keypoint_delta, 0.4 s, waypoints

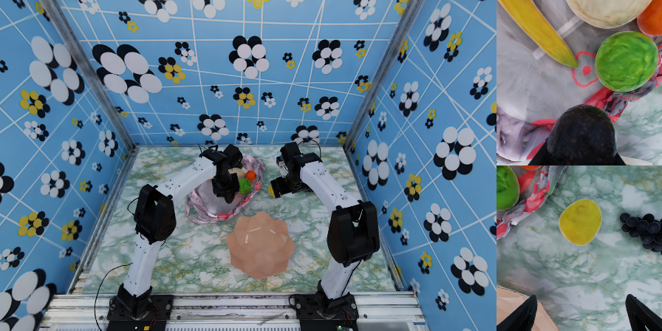R 150 752 491, -7 97 24, 95 -1 30, 86. L -75 792 505, 14 99 10, 97 -16 21, 45. Camera 888, 0 77 64, 100 0 0

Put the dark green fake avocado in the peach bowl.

R496493494492496509501498508 L498476497460505496547491515
